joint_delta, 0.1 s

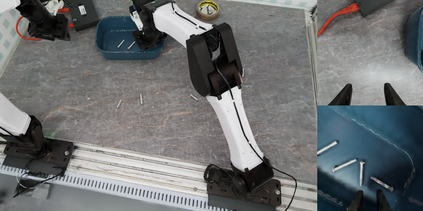R joints 40 143 121 -47 0 -3, 436 63 35, 29 23 -93, 67 -74 2, 19. L joints 4 95 71 -53 1 1, 348 331 116, 23 0 -97, 7 -100 2, 49. Camera -112 -89 728, 41 8 -91, 18 -98 -1

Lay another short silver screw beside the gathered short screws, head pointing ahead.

R540369445509515322501 L501497498503502501501
